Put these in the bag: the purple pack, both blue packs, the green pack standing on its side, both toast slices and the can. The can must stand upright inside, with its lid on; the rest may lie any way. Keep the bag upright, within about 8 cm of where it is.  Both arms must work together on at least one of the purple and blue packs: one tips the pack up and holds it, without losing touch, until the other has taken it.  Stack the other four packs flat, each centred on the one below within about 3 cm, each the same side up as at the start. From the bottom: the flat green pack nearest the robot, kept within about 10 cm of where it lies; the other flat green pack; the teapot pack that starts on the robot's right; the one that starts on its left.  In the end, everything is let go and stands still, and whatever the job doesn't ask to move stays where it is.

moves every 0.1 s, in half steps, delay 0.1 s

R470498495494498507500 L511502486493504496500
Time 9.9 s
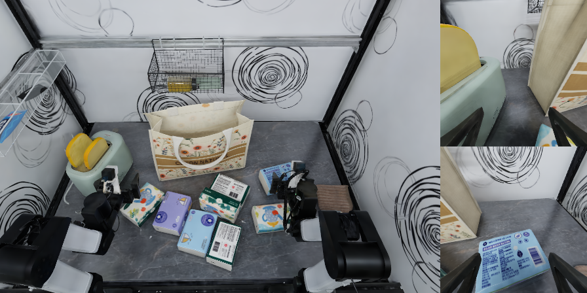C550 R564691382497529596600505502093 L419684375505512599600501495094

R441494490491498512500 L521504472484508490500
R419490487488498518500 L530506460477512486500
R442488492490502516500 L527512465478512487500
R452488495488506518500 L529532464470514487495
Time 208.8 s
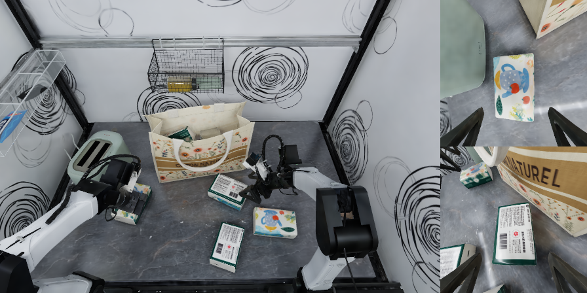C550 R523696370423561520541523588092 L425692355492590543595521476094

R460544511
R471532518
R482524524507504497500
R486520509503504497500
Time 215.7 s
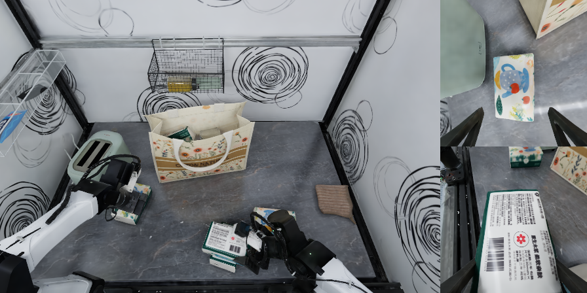C550 R515695318426563523532502595081 L425692355492590543595521476094

R498496516506506499500
R499496514504506499500
R499496514504506499500
R499496514504506499500
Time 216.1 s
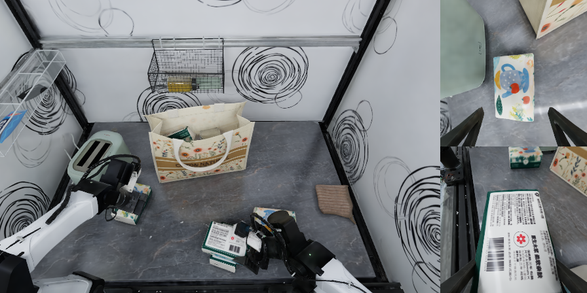C550 R515696318426563524532501595081 L425692355492590543595521476094

R499496514504506499500
R500496510
R500496508
R501498504
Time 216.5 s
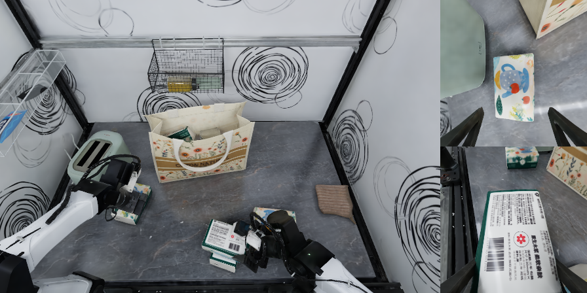C550 R515696320427563527534500594081 L425692355492590543595521476094

hold
hold
hold
R500498500500498500514
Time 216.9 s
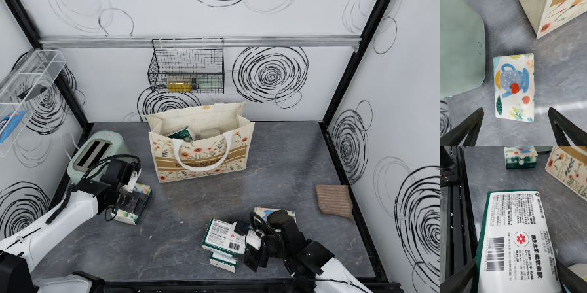C550 R515695320427563527534499594081 L425692355492590543595521476094

R500498500500498500513
R498498500500498500509
hold
hold
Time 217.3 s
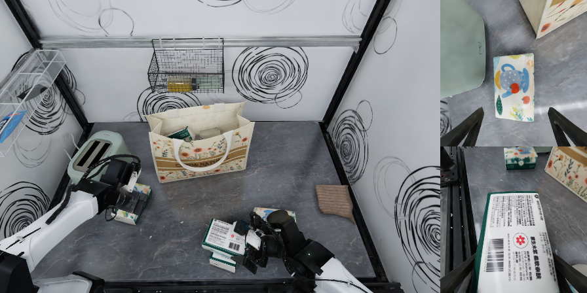C550 R515695320427562528534499594093 L425692355492590543595521476094

hold
R508480494
R514462491
R531436491501498496500
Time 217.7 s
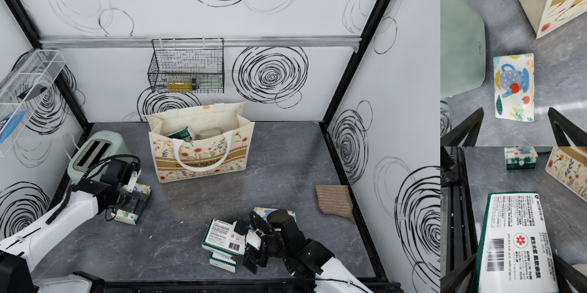C550 R516693321427562528535498594093 L425692355492590543595521476094

R544426488498494489500
R562456498497490477500
R575492505494484466500
R563528496490482465500
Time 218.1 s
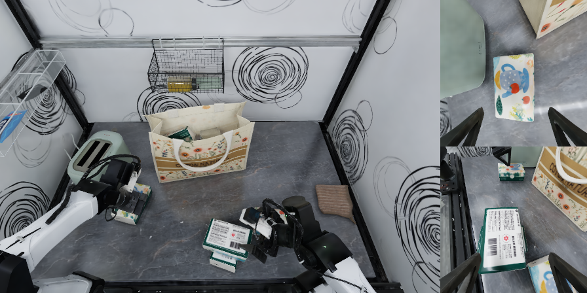C550 R522679325430563534537491592093 L425692355492590543595521476094

R559538493491476467500
R559532495497472469500
R566524509501476471500
R567524514501474471500
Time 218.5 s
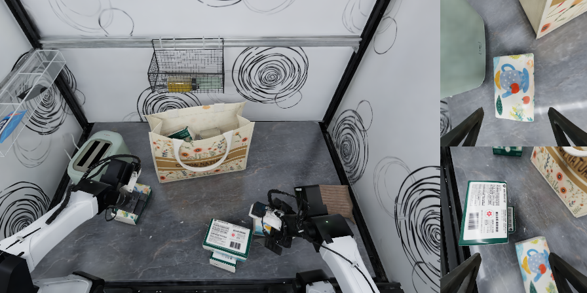C550 R535683331443576529531487594093 L425692355492590543595521476094

R566526509501474471500
R562524508500476473500
R547522501499480477500
R540522495499482479500
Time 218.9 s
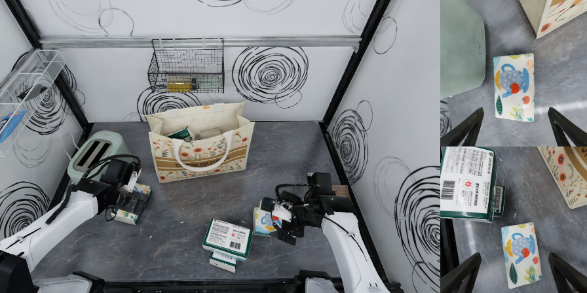C550 R545686337450582527521482596093 L425692355492590543595521476094

R536522494498484481500
R534524494494486482500
R529524492493488484500
R523520491493490486500
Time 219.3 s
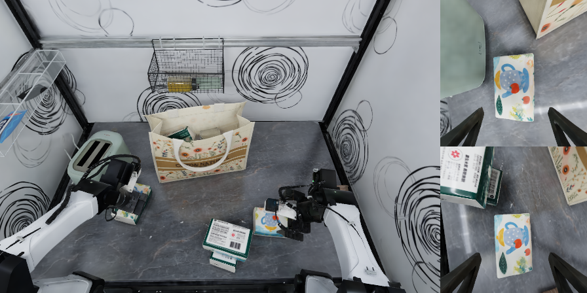C550 R550689339454585525513479597093 L425692355492590543595521476094

R521516491495492488500
R520514492494494490500
R520514492494496490500
R518516492494496490500
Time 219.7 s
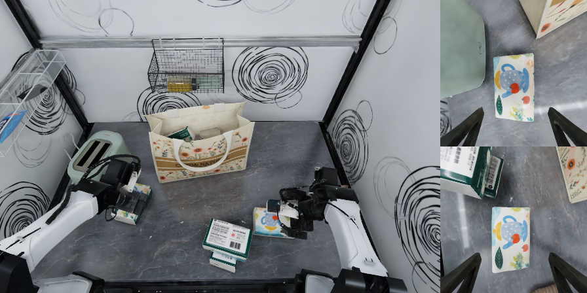C550 R553690340457587524509477597093 L425692355492590543595521476094

R515514489494496492500
R511512486491498494500
R508508483491498496500
R504508482490500498500
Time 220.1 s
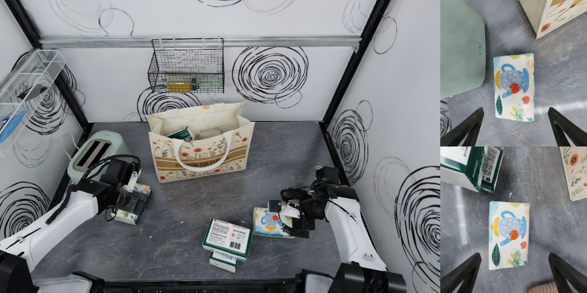C550 R554691341459588524507476597093 L425692355492590543595521476094

R504508482490500498500
R503508480490502498500
R502508482490500500500
R500506484492500500500
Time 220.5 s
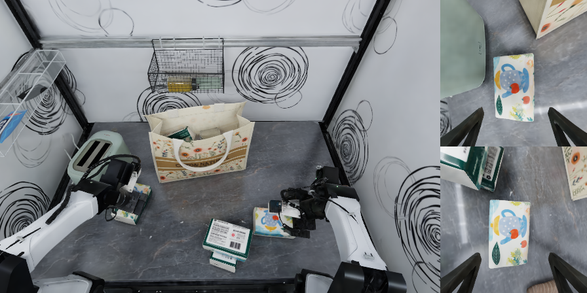C550 R555691341460588523506477597093 L425692355492590543595521476094

R499504487
R499502494
hold
hold
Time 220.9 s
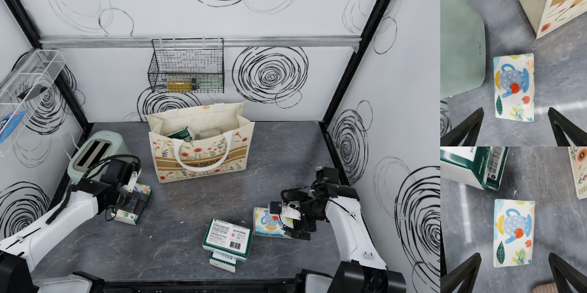C550 R555692339460589521506480598093 L425692355492590543595521476094

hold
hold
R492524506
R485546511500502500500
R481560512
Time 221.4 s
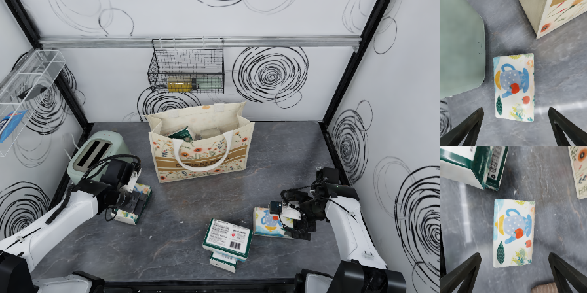C550 R554693339460589521506480598093 L425692355492590543595521476094

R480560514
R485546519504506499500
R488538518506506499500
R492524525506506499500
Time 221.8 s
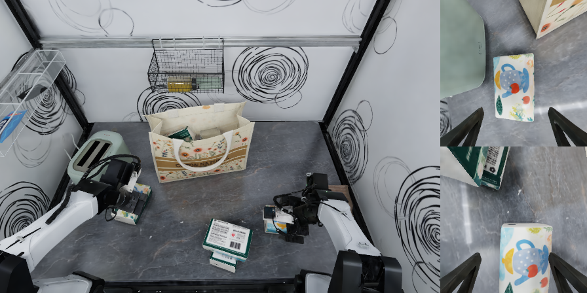C550 R551702339460590519506481598093 L425692355492590543595521476094

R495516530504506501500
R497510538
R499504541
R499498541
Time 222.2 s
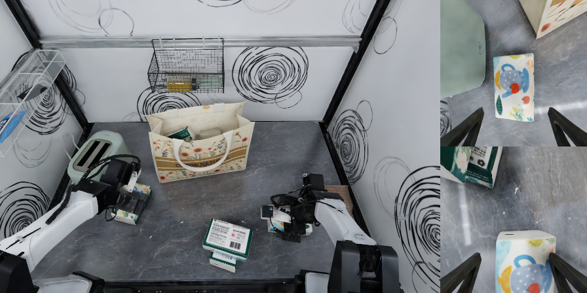C550 R551705342460590519507483598093 L425692355492590543595521476094

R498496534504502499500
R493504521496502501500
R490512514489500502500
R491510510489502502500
